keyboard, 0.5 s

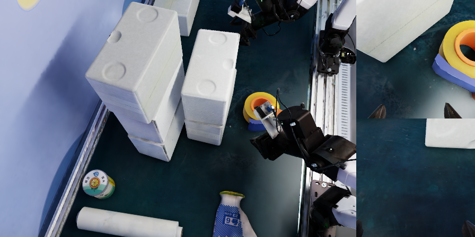R 134 832 768, -81 58 10, 16 5 99, 96. L 173 770 303, -42 76 50, 82 8 57, 61. Camera 896, -9 90 43, 100 10 0

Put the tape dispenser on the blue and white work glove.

L> d47 f12 w113 k22 e12 l13 x1
